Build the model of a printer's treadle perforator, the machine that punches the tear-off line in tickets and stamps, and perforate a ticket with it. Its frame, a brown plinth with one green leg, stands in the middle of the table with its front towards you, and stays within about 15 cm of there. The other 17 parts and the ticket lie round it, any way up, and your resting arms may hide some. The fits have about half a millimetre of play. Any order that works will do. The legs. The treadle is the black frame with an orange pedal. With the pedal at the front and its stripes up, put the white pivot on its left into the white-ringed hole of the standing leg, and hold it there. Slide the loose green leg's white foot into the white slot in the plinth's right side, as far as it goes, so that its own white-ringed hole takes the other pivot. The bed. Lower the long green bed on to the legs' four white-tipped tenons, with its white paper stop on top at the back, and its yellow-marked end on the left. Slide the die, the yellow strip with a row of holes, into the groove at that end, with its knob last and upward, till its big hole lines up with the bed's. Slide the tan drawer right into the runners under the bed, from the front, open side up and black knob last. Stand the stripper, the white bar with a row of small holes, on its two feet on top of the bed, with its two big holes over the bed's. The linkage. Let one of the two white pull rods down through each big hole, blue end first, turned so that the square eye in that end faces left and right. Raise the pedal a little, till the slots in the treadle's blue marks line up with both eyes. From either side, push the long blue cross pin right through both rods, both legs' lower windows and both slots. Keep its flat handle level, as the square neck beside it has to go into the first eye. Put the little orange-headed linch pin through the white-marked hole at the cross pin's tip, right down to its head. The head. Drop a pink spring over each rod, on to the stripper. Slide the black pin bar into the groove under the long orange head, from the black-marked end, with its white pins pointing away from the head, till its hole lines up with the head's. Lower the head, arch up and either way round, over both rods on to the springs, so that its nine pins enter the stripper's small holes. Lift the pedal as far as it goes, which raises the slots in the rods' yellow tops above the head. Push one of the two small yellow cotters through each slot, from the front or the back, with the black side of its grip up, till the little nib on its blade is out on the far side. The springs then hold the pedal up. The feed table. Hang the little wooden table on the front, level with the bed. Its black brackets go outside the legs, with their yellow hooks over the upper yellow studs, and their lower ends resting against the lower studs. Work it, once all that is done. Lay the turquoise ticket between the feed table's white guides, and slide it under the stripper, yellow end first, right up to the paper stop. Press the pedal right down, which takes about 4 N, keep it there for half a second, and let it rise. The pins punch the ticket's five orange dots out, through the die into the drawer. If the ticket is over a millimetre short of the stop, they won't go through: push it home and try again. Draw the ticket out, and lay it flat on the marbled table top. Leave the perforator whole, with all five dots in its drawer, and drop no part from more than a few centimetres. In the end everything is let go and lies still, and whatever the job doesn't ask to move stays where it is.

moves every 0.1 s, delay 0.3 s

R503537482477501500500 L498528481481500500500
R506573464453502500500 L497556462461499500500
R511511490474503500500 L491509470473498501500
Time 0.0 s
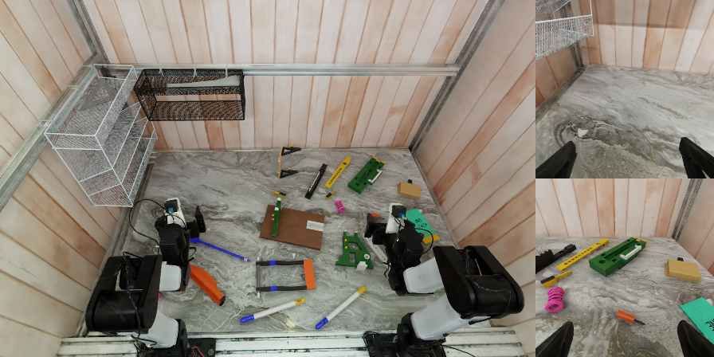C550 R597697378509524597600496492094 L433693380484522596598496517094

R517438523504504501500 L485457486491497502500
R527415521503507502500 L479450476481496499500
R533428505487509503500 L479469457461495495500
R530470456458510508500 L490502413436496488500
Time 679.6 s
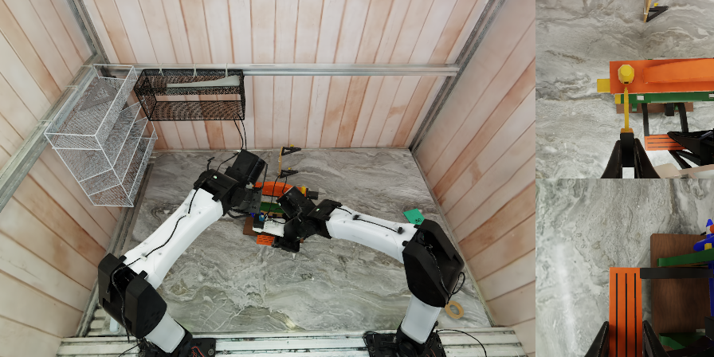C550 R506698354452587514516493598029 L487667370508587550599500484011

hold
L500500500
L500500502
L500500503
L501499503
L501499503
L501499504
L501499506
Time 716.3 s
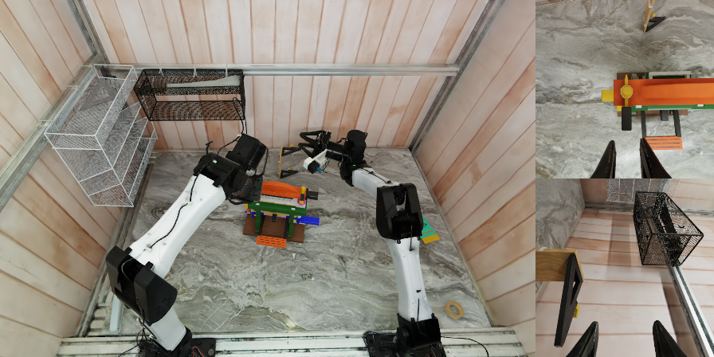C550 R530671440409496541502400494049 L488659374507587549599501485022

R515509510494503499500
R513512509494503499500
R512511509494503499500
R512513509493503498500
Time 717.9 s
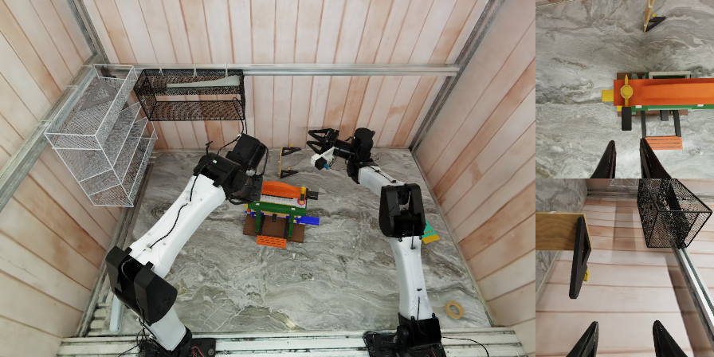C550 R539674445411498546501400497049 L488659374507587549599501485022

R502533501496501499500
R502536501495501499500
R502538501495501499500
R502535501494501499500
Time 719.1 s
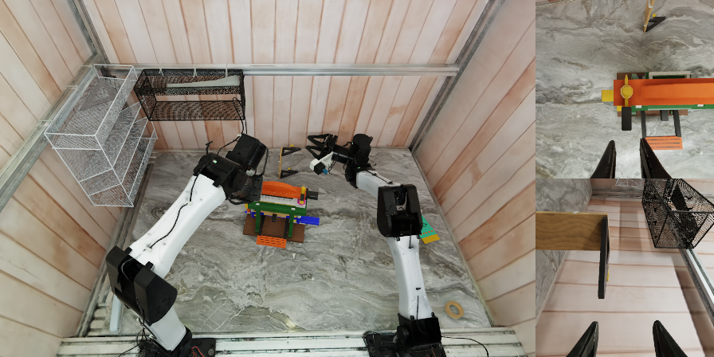C550 R539681445411498546501400497049 L488659374507587549599501485022

R502499501
R501497501
R500497501
R500497500
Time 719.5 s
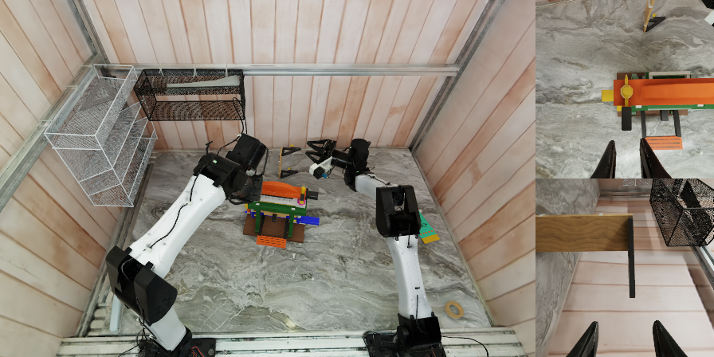C550 R539687445412500547500400501049 L488659374507587549599501485022

R500497500
R500497500
R500497500
R500497500
R500497500
R500497500
R494496498500499500500
R488494496501498500500
R484492495501497500500
R483491495501496501500
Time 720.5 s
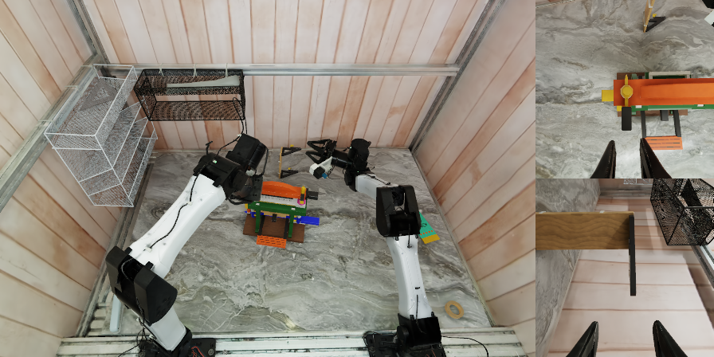C550 R539687445412500547500400501049 L488659374507587549599501485022

R480490494502496501500
R479489494502496501500
R484490495502496501500
R486491496502497501500
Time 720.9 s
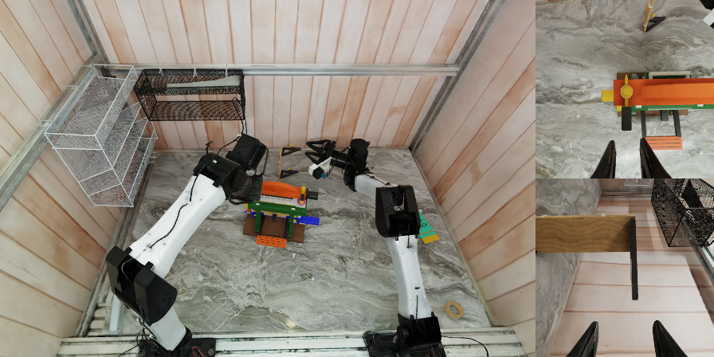C550 R538687445411501546500400502049 L488659374507587549599501485022

R487491496502497501500
R487492496501497501500
R485492495501497501500
R484492495501496501500
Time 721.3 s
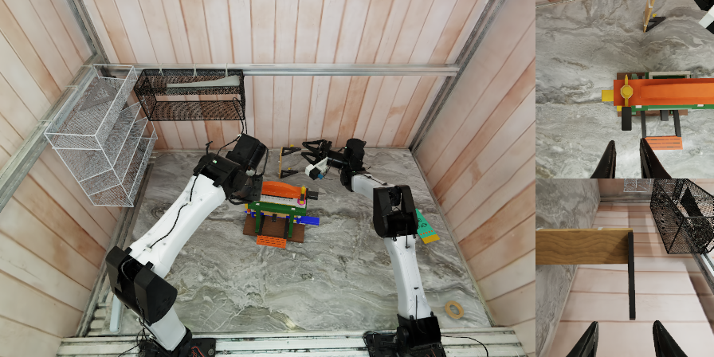C550 R534687444410501545500400501049 L488659374507587549599501485022

R485492495501497501500
R488492496501497501500
R491494497
R493494498
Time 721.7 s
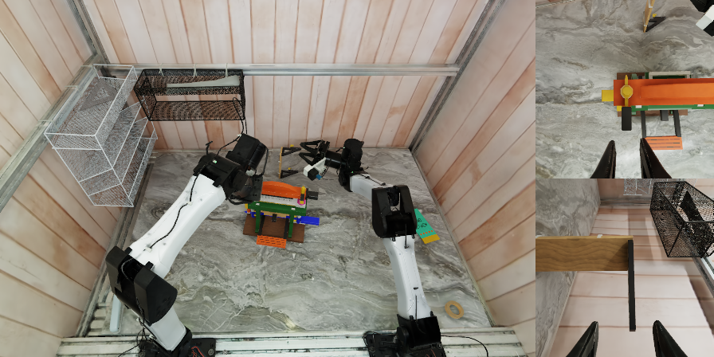C550 R532686443410500543500400501049 L488659374507587549599501485022

R493494498
R493494498
R493495498
R495498498
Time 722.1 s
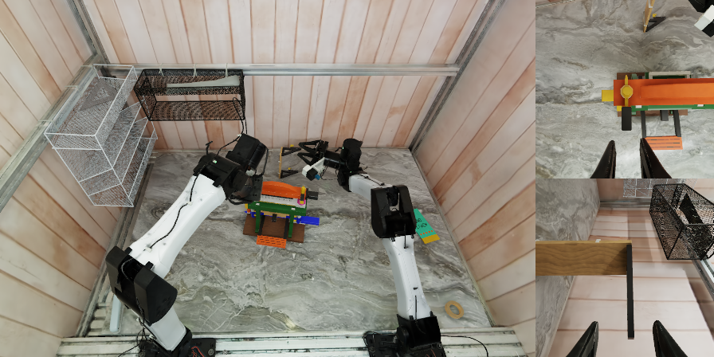C550 R531686443410500543500400501049 L488659374507587549599501485022

R497500499
hold
hold
R501502500
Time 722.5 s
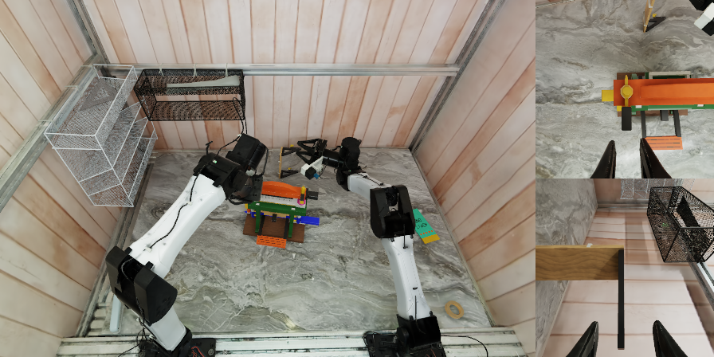C550 R529684442409499542501400500049 L488659374507587549599501485022

R501503500
R501502500
R501502500
R501502500
R501502500
R501502500
R501503500500500499492
R500504500500500499492
R500505500500500499487
R500506499500500499491
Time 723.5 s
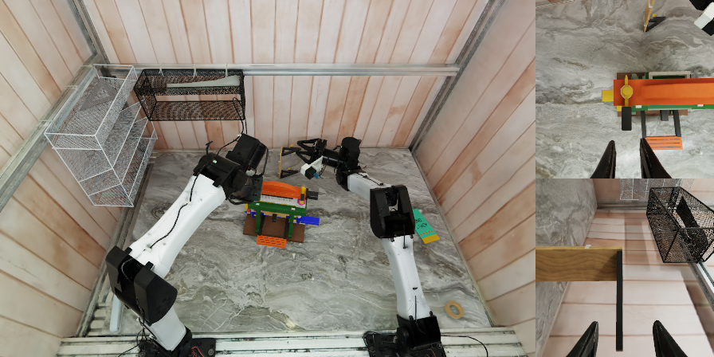C550 R529684442409499541501400500047 L488659374507587549599501485022

R500507499500500499486
R500508499500500499490
R500508499500500499495
R500508499
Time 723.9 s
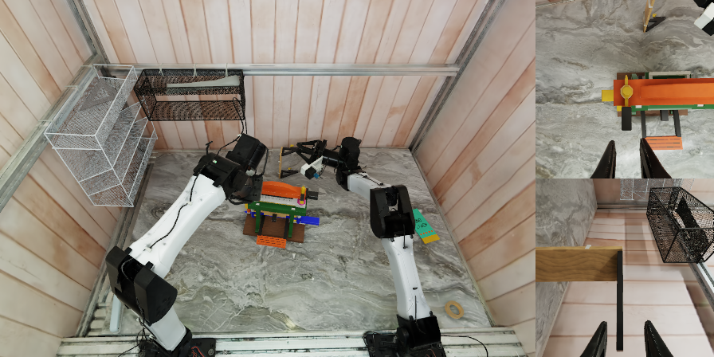C550 R529684442409499541501400500031 L488659374507587549599501485022

R500508499
R500508499
R500507499
R500506499
R500504499
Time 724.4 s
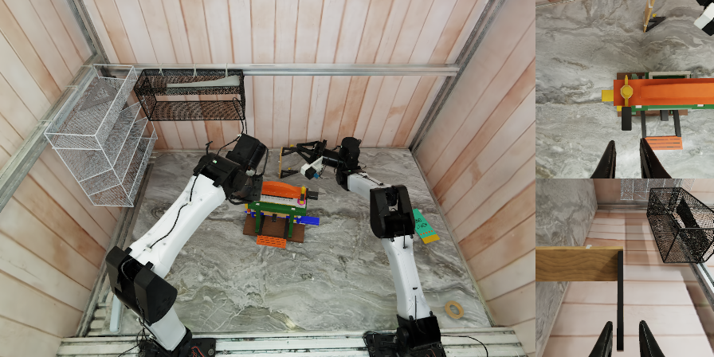C550 R529684442409499541501400500024 L488659374507587549599501485022

hold
hold
hold
R500498500
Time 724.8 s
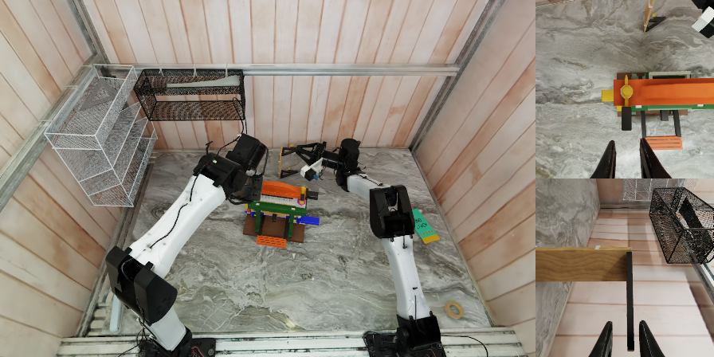C550 R529686442409500541500400500024 L488659374507587549599501485022

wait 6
R500498500500500500494
R500498500500500500494
R500498500500500500490
R500497500500500500493
R500497500500500500485
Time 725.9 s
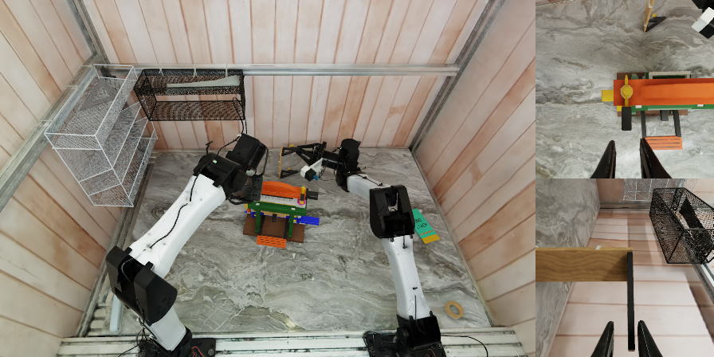C550 R529686442409500541500400500020 L488659374507587549599501485022

R500498500500500500488
hold
hold
hold
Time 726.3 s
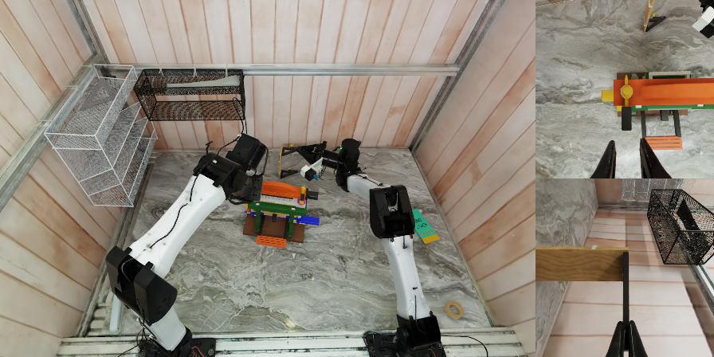C550 R529685442409499541500400498005 L488659374507587549599501485022

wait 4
R500495500
R500489500
R500482500
R499477500
R499471500
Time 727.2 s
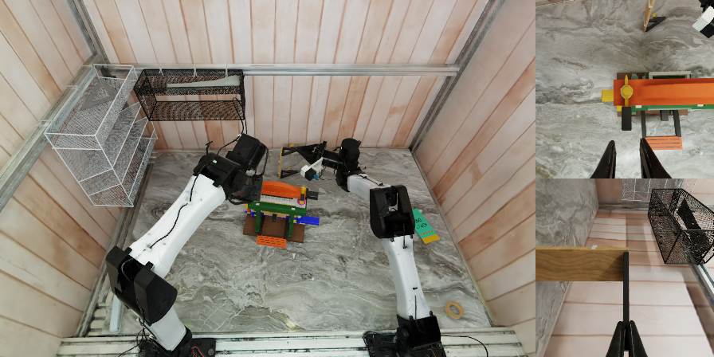C550 R529685442409500541500400499005 L488659374507587549599501485022

R499465500
R499466500504500501496
R499466500506500502496
R499466500508500502496
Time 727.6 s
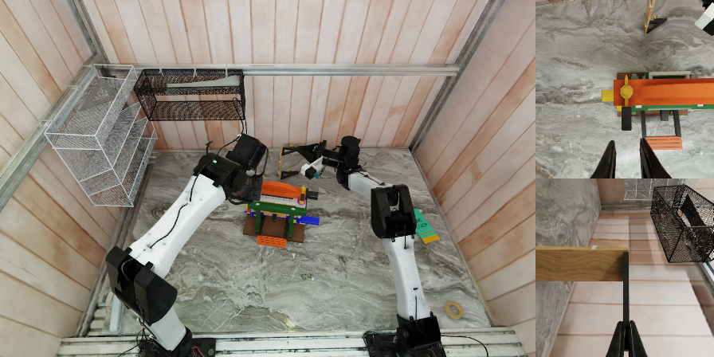C550 R529685442409503541499400505005 L488659374507587549599501485022

R500466500509500502496
R500466500509500502496
R499466500509500502496
R499467500509500502496
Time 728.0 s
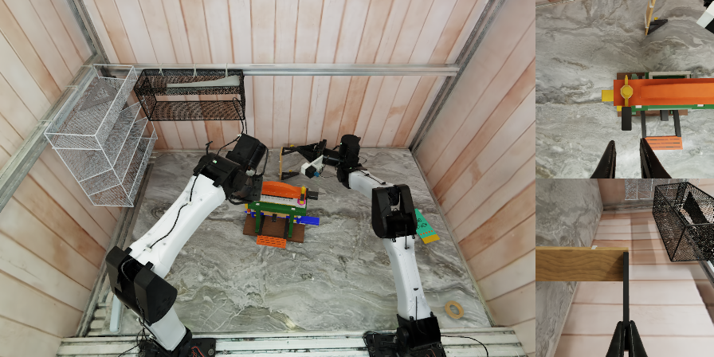C550 R529685442409505541498400508005 L488659374507587549599501485022

R500469500509500502496
R499476500508500502496
R500487500505500501496
hold
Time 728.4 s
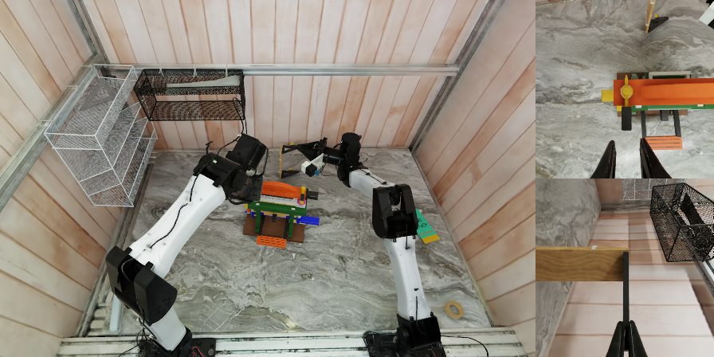C550 R529681442409504541499400506005 L488659374507587549599501485022

R499504500
R499505500
R499505500
R500505500
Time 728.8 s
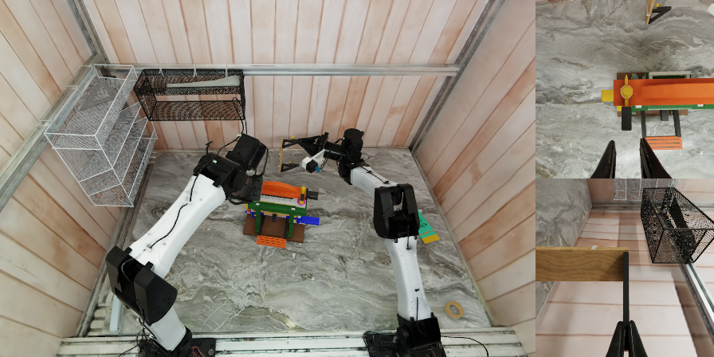C550 R529675442409500542500400500005 L488659374507587549599501485022

R500505500
R500505500
R500505500
R500505500
R500505500
R511495503498503500496 L500496497502502501500
R522486507497505500496 L500492493505503501500
R533472510497507500496 L505481491513506500500
R540459511498508500496 L509470490520508499500
R546448511500510501496 L518452487531510495500
R545442510501511501496 L525441484538511491500
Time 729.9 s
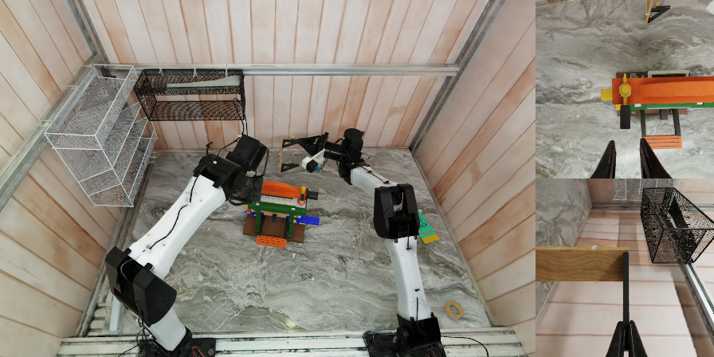C550 R530675442409501542500400500005 L488659373508587549599501483022

R542444505499515502496 L530442469539515488507
R541448501497518503496 L533445459539518485507
R540454492495521504496 L530459459534517485506
R540460485493522506496 L527469464530515486500
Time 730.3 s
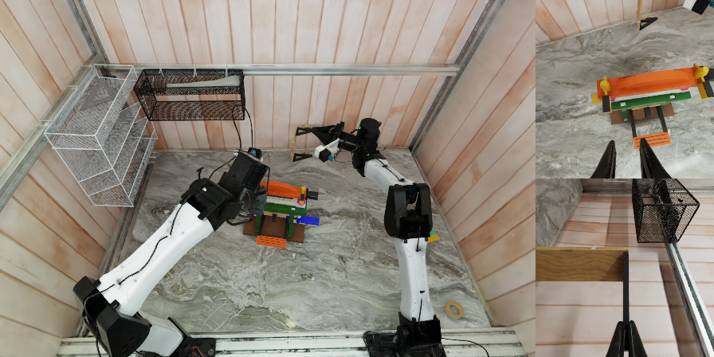C550 R543662445413500550500400500005 L494649364520571567596502470023

R540465481492522506496 L522492481521511493500
R541464480493522507496 L519513492513508500500
R541465479493522507496 L516519505508505503500
R540467477493522507496 L514517512506503503500
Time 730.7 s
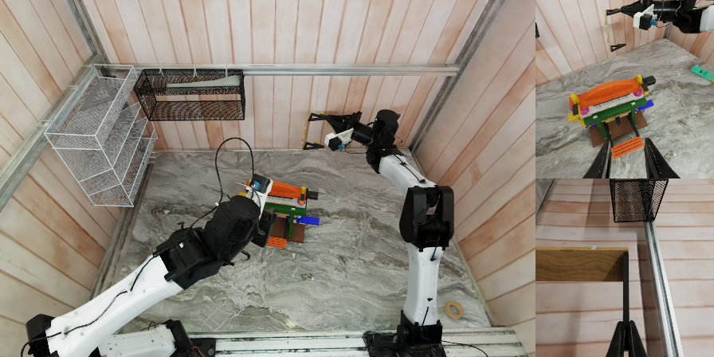C550 R552647441423499564504400502005 L503641347543546578587501451030

R538474473492522507496 L511504512505501501500
R537482471492522507496 L509498509505501499500
R534492467492521508496 L506495506504501498500
R532499464493520508496 L504495505503501498500
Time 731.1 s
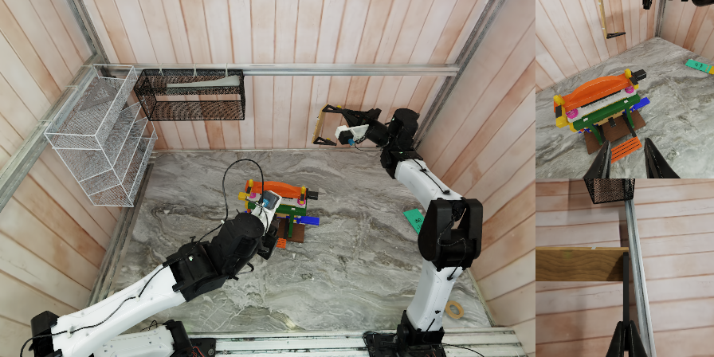C550 R562634432437498577510401505005 L506648345546544577584508446030

R531506461493520508496 L503497505503500498500
R530508458495520508496 L503497505
R530509457496520509496 L503498504
R530508456497520509496 L502499502
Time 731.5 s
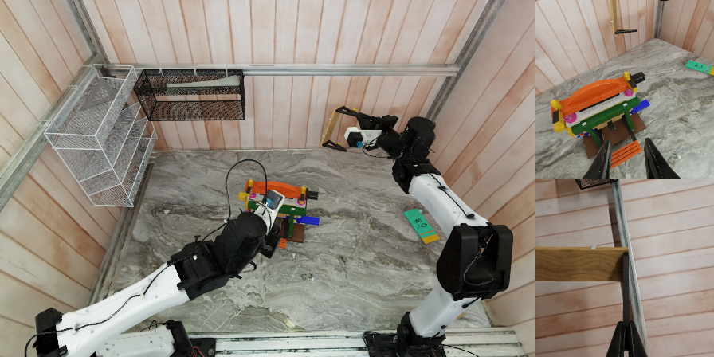C550 R569630419451499587518402509005 L507648346547542578583509445030

R524514454494517508496 L502500501
R517522452491513508496
R513531446486510506496
R513540443482509504496
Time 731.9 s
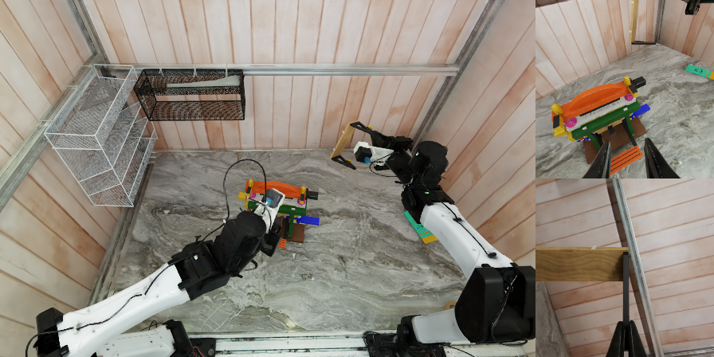C550 R577633403467501595526404510005 L508647347547540579583508445030

R504526438490504503496
R494510434498498502496
R476509438501491502496
R463513444500485502496
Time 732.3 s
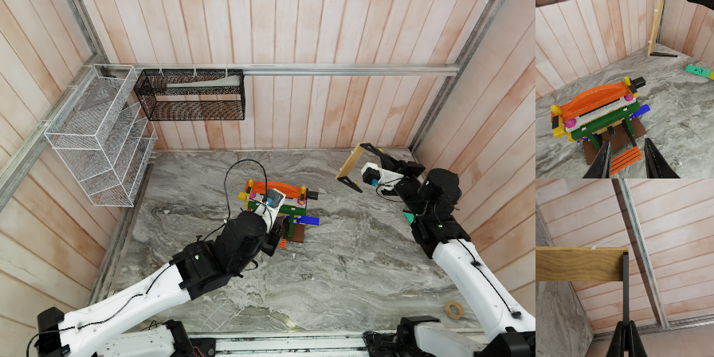C550 R580637383475507597532406515005 L508647347547540579583509445030

R446513460500480503496
R436508474502478504496
R431507490500480504496
R431506499499483504496
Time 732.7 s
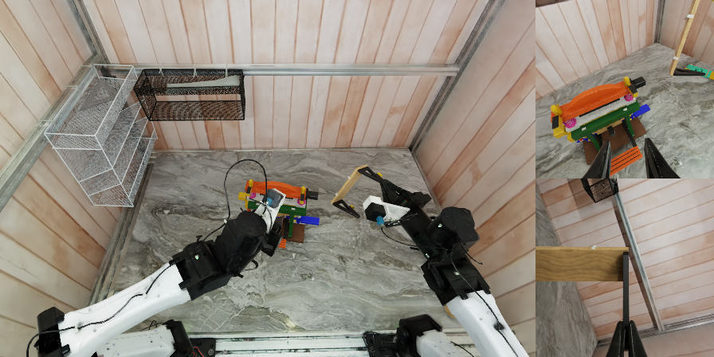C550 R570634360463499593532406512005 L508647347547540579583509445030

R441508508498488502496
R450507512498492502496
R464497513501496503496
R471485511504498506496
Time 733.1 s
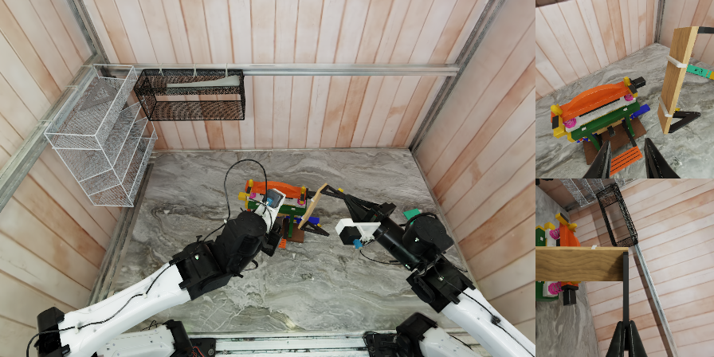C550 R546639353438502579528407524005 L508647347547540579583509445030

R484477509506500507496
R493478508505502506496
R500481507504502505496
R500484506504502504496
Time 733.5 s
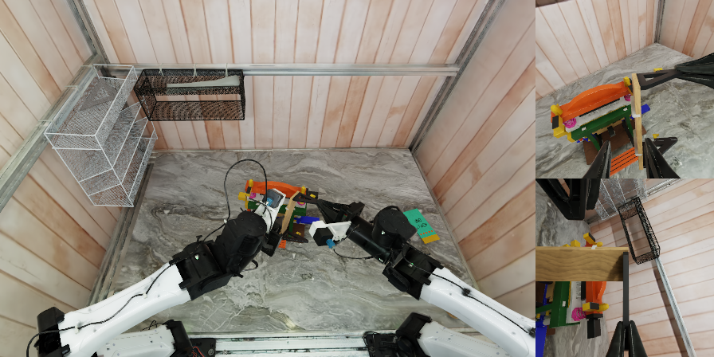C550 R532646355432508573523408532005 L508647347547540579583509445030

R499487505503502504496
R499488505503502504496
R500490505502501503496
R500493503
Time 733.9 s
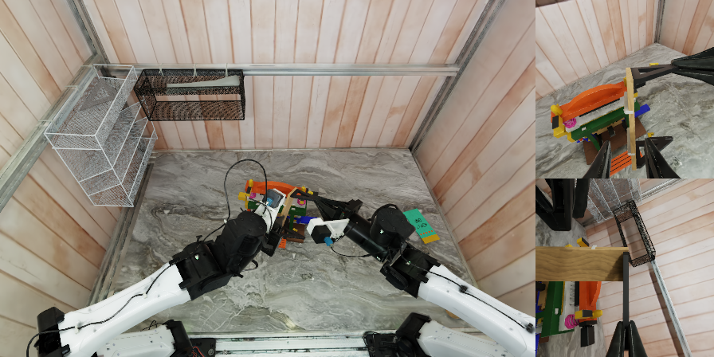C550 R532643356432505573525408530005 L508647347547540579583509445030

R500496502
hold
hold
R500502500
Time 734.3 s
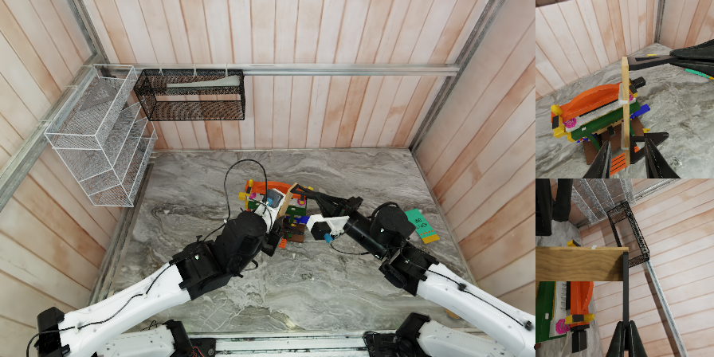C550 R531641357433502574528408528005 L508647347547540579583509445030

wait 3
L504501507501500499500
L508502512502501498500
L510503515502501497500
L511502515502501497500
L511500512503502497500
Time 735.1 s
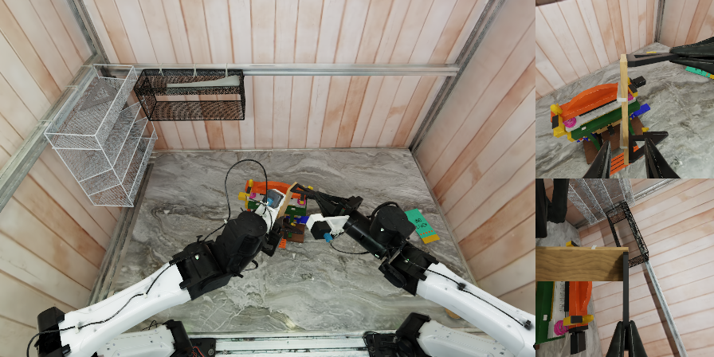C550 R531640357433501574528408528005 L508648348547540579584509446030

L510498509503502497500
L508498508502502498500
L506500508
L506502508501501499500
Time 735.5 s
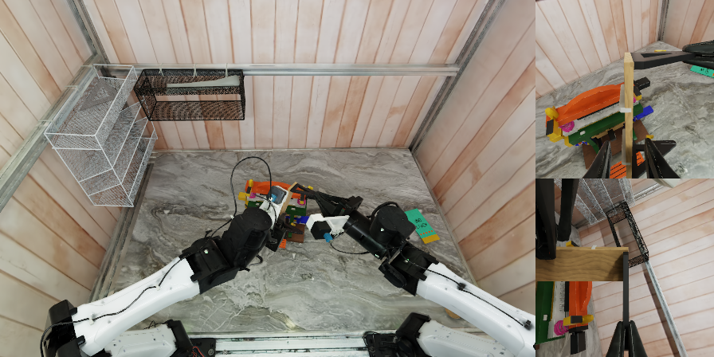C550 R531640357433501574528408528005 L510651352546540579584509447030

L505501508
L505499506
L504497504
L504496503
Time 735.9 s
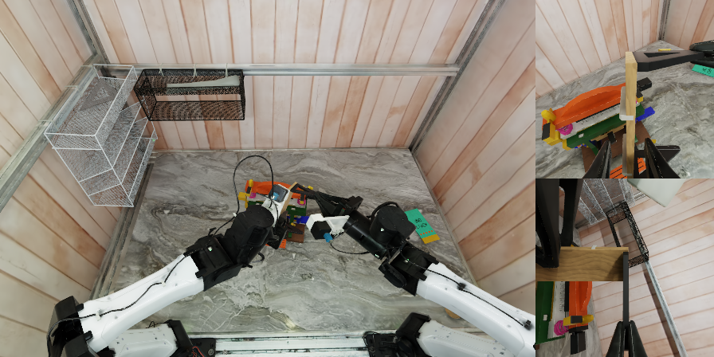C550 R531640357433501574528408528005 L511652354545541579584509447030

L504497502
L504497502
L504497502
L503498502
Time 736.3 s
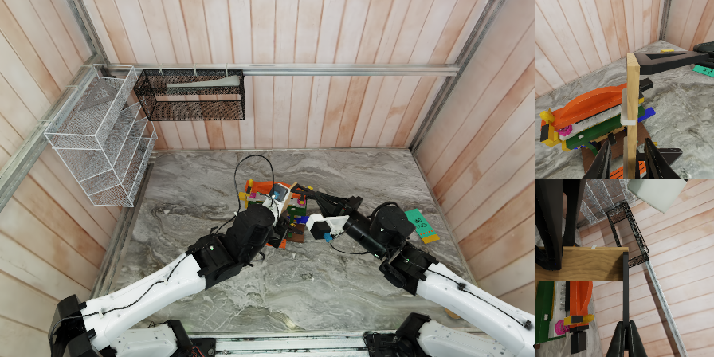C550 R531641357433502574528408528005 L511653355545541579585509447030

L502499501
hold
hold
L500500500500500501479
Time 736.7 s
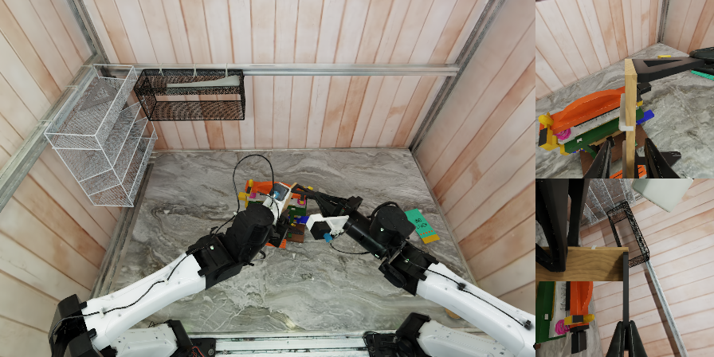C550 R531641357433502574528408528005 L512652355547539579584508446030

L500501500500500501479
L500501500500500501489
hold
hold
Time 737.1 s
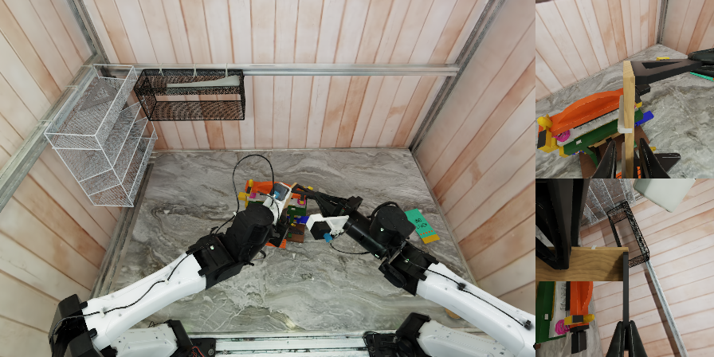C550 R531641357433502574528408528005 L512652355547539579584508446015

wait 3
L500500500499500500492
L500500500499500500492
L499500500500499500495
L499500500500499500495
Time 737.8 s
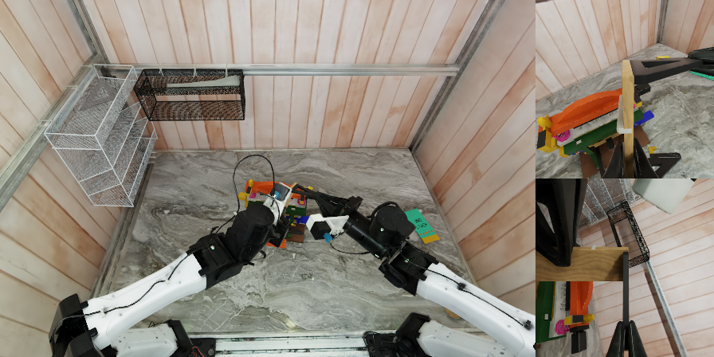C550 R531641357433502574528408528005 L512652355547539579583509446007

L499500500500499501495
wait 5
L498500501
L498500501
L498500501
hold
hold
hold
R500500500501500500515
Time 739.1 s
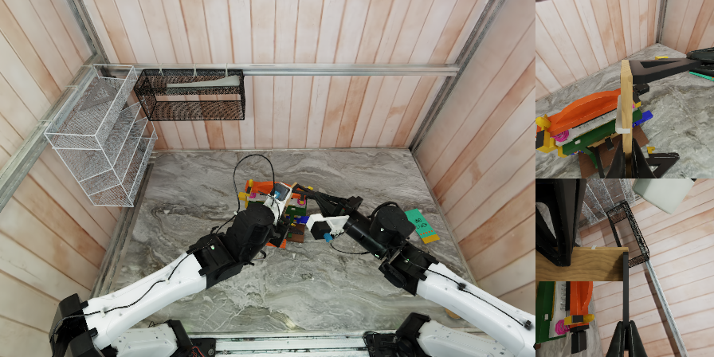C550 R531641357433502574528408528005 L513652355548539579583508446006

R500501500501500500515
R500501500501500500512
L503496499500502497495
L504496498500503497495
L504496498500503497495
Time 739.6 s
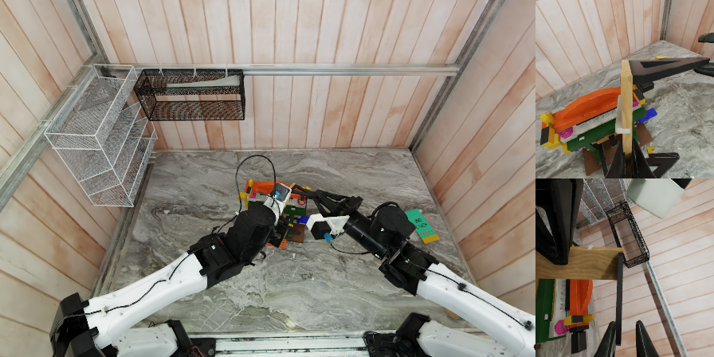C550 R531640357432502574528408528018 L511653355545541580584511448006

L504496498500503497495
L503496499500502497495
R506501495 L503496499500502497495
R510501490 L503496499
R513501488 L502496499
R510502491 L500497500
